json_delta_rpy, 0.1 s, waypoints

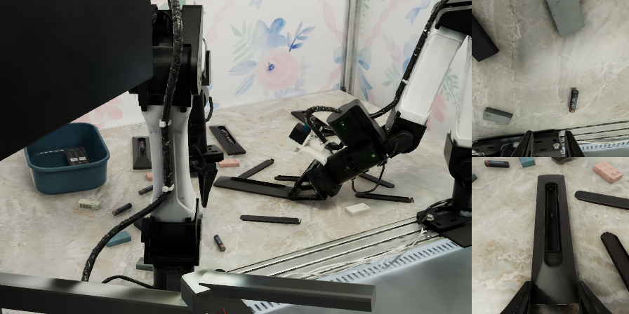R 216 -60 16, 59 52 -61, 66 -75 0, 43. L 152 200 82, -16 1 -99, -21 -98 2, 26. Camera -829 658 639, 80 -44 -40, -48 -88 1

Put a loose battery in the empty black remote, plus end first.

{"right": {"rotation": {"roll": 0.5, "pitch": -0.7, "yaw": 0.3}, "grip": 0.36}, "left": {"position": {"x": -16.6, "y": -22.9, "z": -23.1}, "rotation": {"roll": 2.4, "pitch": 5.3, "yaw": 1.0}, "grip": 0.28}}
